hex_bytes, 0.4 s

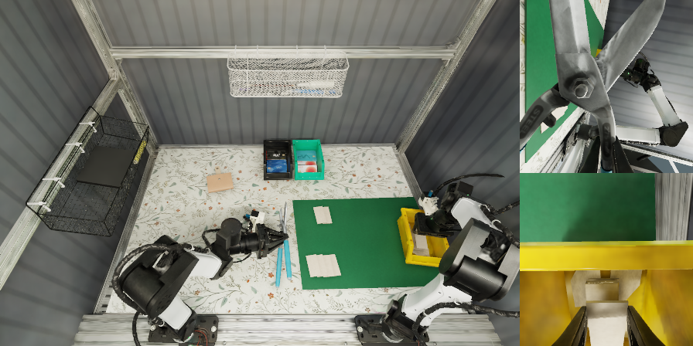R 542 847 394, 3 99 16, 99 0 -14, 35. L 59 772 340, 97 16 20, 12 -97 20, 13. Camera 900, -2 79 61, 100 2 0

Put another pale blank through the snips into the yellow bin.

7FA8008047FB7F97FEC10800800800800800800FFF
